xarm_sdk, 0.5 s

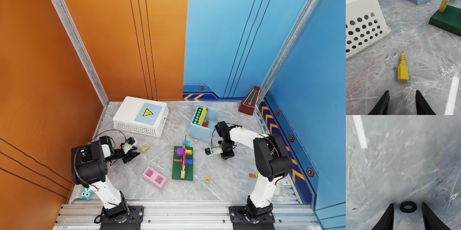R 302 -240 16, -1 -12 -99, 100 9 -2, 42. L 318 282 32, 43 -72 -55, -85 -53 2, 39. Camera -127 61 900, 64 0 -77, 0 -100 0
right.set_servo_cartesian([301.9, -240.2, 15.9, -178.9, 6.6, 95.4])
right.set_gripper_position(382)
left.set_servo_cartesian([317.8, 281.6, 32.3, 177.7, -56.5, -56.4])
left.set_gripper_position(352)

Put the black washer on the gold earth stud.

right.set_servo_cartesian([301.7, -240.3, 11.4, -179.5, 6.5, 94.1])
right.set_gripper_position(0)
left.set_servo_cartesian([317.9, 281.6, 32.3, 177.7, -56.5, -56.3])
left.set_gripper_position(354)
